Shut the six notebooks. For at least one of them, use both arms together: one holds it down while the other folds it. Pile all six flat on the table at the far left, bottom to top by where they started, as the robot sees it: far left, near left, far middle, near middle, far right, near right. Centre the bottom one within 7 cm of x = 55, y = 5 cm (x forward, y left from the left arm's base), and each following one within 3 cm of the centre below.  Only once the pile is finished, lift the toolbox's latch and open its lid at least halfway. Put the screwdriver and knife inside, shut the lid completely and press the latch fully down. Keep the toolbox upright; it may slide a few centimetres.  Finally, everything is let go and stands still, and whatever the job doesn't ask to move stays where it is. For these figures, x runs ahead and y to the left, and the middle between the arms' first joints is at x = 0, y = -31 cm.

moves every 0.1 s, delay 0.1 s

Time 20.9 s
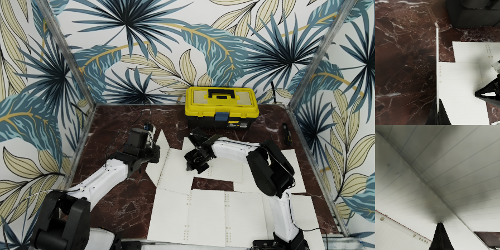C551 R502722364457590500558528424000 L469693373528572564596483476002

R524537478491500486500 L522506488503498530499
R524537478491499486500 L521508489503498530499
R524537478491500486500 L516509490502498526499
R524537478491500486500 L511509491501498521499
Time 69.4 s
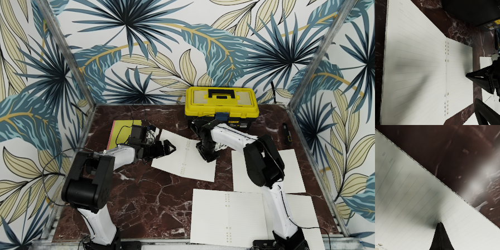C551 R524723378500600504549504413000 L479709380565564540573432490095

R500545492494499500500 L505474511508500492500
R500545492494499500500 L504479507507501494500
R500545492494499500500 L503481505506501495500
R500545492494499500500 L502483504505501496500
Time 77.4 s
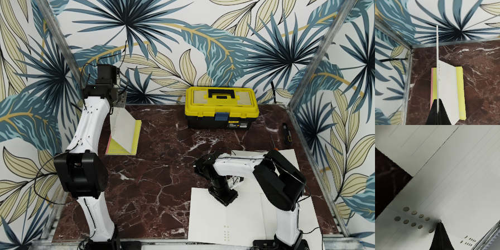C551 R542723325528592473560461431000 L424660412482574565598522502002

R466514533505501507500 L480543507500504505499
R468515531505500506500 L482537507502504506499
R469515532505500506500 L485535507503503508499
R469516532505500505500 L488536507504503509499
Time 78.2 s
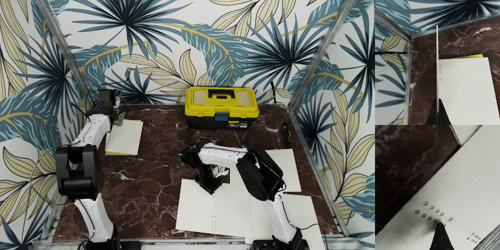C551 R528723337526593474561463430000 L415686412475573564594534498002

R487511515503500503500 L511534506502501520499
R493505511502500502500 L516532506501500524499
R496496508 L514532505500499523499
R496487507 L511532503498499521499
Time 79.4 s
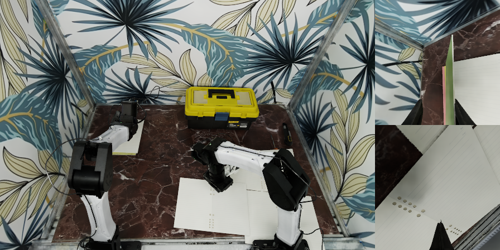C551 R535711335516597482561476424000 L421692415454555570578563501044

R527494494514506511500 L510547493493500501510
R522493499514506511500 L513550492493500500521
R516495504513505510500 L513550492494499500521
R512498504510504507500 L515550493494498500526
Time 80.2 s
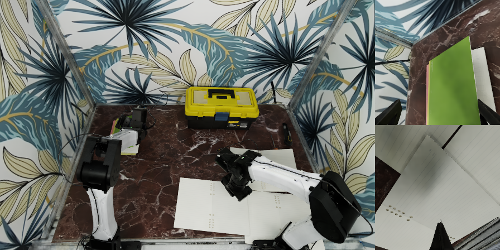C551 R547710330500600497556498417000 L429703415455557569577564498094

R502498504 L525525493496498501500
R502498504 L522518491495498501500
R502498503 L516513488494498501500
R501498502 L508511486493498501500
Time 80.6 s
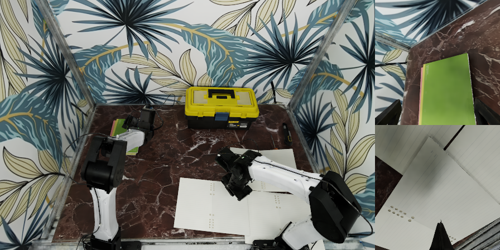C551 R547710331500600498555498417000 L437702415456555570577563499094

R501498501 L505509486494498501500
L504505487495498501500
L504500489496498501500
L505499490497498500500
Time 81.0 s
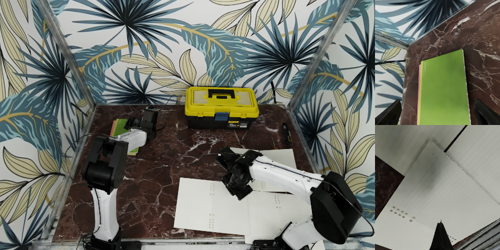C551 R547709332500600499555499417000 L438702413455557568577564498094

L506499491497498500500
L506501491497499501500
L504503491496499501500
L503506491496499501500
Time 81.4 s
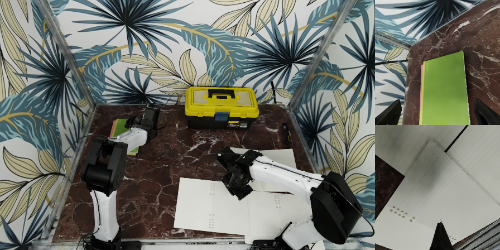C551 R547709332500600499556500417000 L440699413455557568577564498094

L502507492497499501500
L502508493497499501500
L502508494497499501500
L501509494497499500500
L501509494497499500500
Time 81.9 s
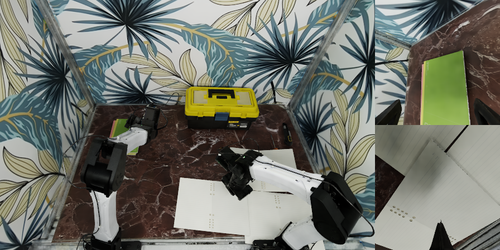C551 R547709332500600499556500417000 L440699412454557568577564498094

L501508494497499500500
L501507495
L500507497
L499505498
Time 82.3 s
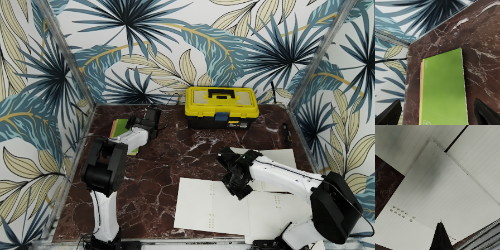C551 R547709332500600499556500417000 L441700411454558567577564498094

L499505499
L499504499
L499504499
L499504499
L499504499
L499504500
L500504500
L500504500
L500504500
L500504500
L500504500
L500504500
L500503499
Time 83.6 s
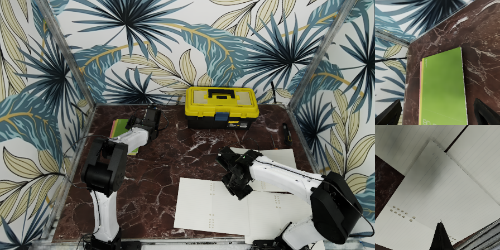C551 R547709332500600499556500417000 L441700411454559566577564498094

hold
hold
hold
L507503488498499497500
L515505477495499493500
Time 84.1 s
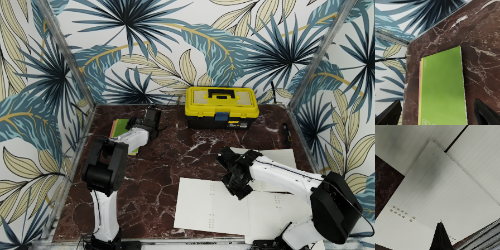C551 R547709332500600499556500417000 L441701410454559566577564497094

L530509456490498487500
L542507440487497481500
L550503430485496476500
L550503425484495474500
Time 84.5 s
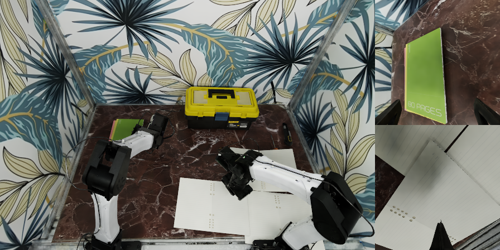C551 R547709332500600499556500417000 L448706401457568559581558493094

R505508495500501500500 L548508422480495474500
R511517491500502500500 L546513419477496475500
R516523489501503500500 L547513418475497476500
R514523492502504502500 L548512417475498476500
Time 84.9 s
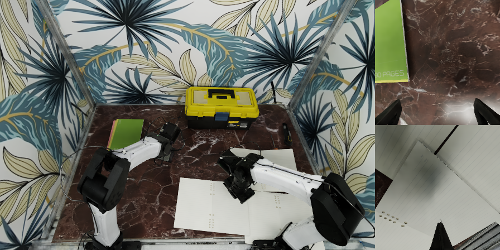C551 R551713328502600497555496417000 L466709377476586544593534485094

R505521500504503503500 L549510418474499476500
R498519506504502503500 L549509418473500477500
R492515509504500503500 L549508419472502477500
R492514509503500503500 L550508418472503478500
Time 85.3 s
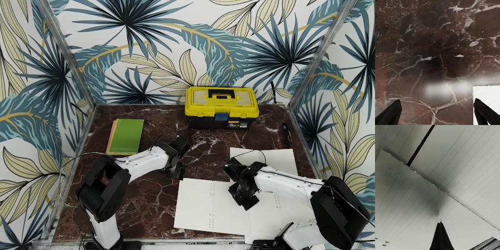C551 R555719325502600497553497415000 L482714354495597522597510478094

R495514506 L542504430475503481500
R496514505 L536500441479503483500
R497514503 L522501464486500488500
R498515501 L512505478491499492500
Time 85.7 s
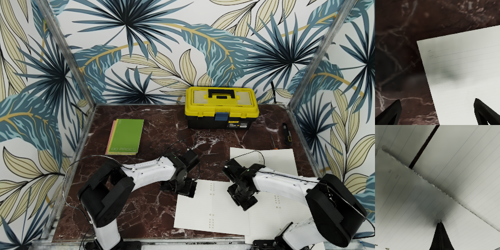C551 R554722326501600499553498415000 L493718335510599502596491473094

R500517498 L507505490495499494500
R502520496 L505505494497499496500
R502520496 L504506495498500497500
R502520496 L503508495497500498500
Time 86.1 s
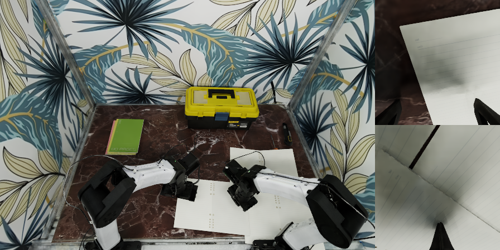C551 R554723326499600500553500415000 L495721331515599497596485475094

R502520496 L501508495497500498500
R502519496 L502507495497500498500
R501519496 L502506495497500498500
R502519496 L502506494497500498500
R502519496 L502506495497500498500
R502519496 L502506494497501498500
R501519496 L502506494497501498500
R501519496 L502506494497501498500
R502519496 L502506495497501498500
R502519496 L502506495497501498500
R502519496 L504507492496501499500
R502519496 L506507490495502500500
R502519496 L513506491495502499500
R502519496 L520506491496502498500
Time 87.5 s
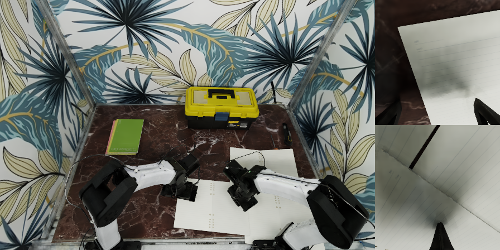C551 R554723326499600501553501415000 L495722331515599498596485476094

R502519496 L527505490496502496500
R502519496 L533503490496502493500
R502519496 L543498493496503487500
R502519496 L552494496497504481500
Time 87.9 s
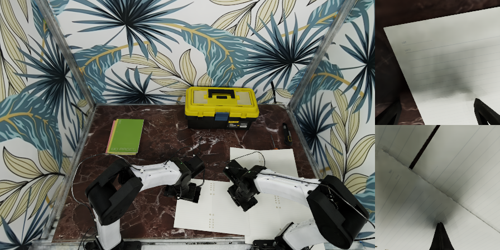C551 R554723326499600501553501415000 L498722331511599498596489474095

R502520496 L547493498497504481500
R502520496 L538493499498503484500
R502519496 L538492500498503483500
R502519496 L539490500498503482500
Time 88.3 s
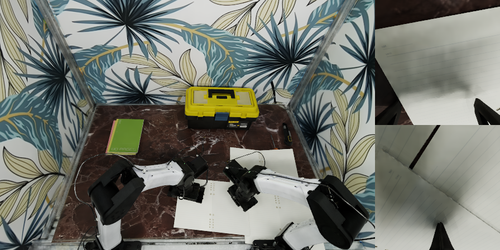C551 R554723326499600501553501415000 L502722330514599498596486474095

R502519496 L540484501499503482500
R502520496 L541479501499503481500
R502520496 L541474502499504482500
R502520496 L542468502498504482500
R502519496 L542462503500503482500
R502519496 L543459503502503482500
R502519496 L543459503506503481500
R502520496 L544457503510503480500
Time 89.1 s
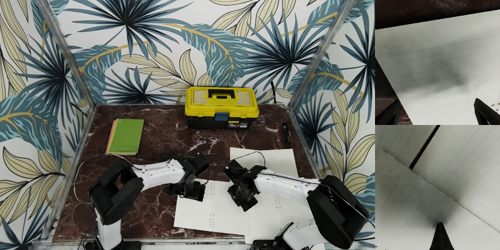C551 R554723326499600501553501415000 L502719331513599497596487476095

R501520496 L545457501514502478500
R501520496 L545459500516502477500
R501520496 L544464499516502477500
R501519496 L544468498516501478500
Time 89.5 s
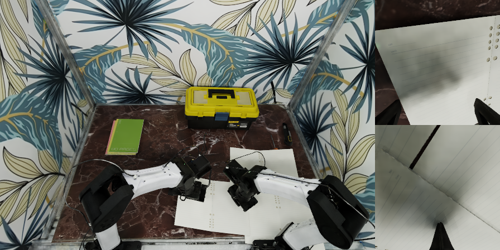C551 R554723326499600501553501415000 L503714331514599507596488475095

R501519496 L543470498515501478500
R501519496 L543470497515501478500
R501520496 L543470496514500477500
R501520496 L543470495514500477500
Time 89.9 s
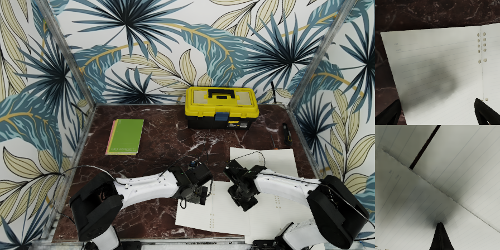C551 R554723326499600501553501415000 L504711330516596525596490475095

R501520495 L542470495512499475500
R501519496 L541470494510499473500
R501519496 L539470494507498470500
R501519496 L537469494505499468500
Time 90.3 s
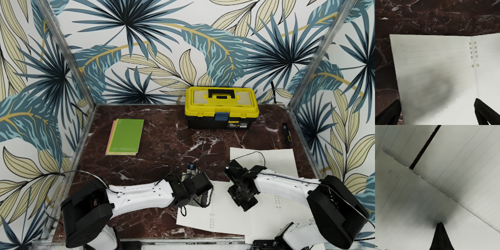C551 R554723326500600501553501415000 L505708330521590539597488477095

R501520495 L535470493504498467500
R501520495 L534471493503497466500
R500519496 L531473492502497465500
R500519496 L528475490500498463500
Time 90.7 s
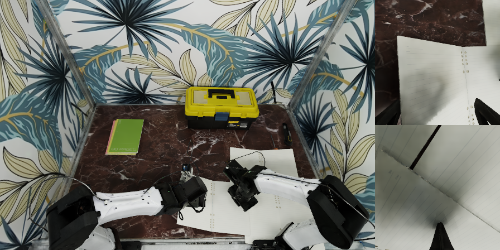C551 R554723326500600501553501415000 L506706330532582547595473483095

R500519496 L524476489500499462500
R500520495 L520477491500499463500
R500520495 L514477498503496465500
R500519495 L508478504505493467500
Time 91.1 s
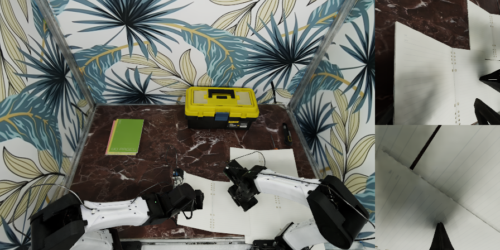C551 R554723326500600501553501415000 L506707328548573549586451487095

R500519496 L509476506505495474500
R500519496 L512474506504497481500
R500520495 L515471507504499486500
R500520495 L513475506504500489500
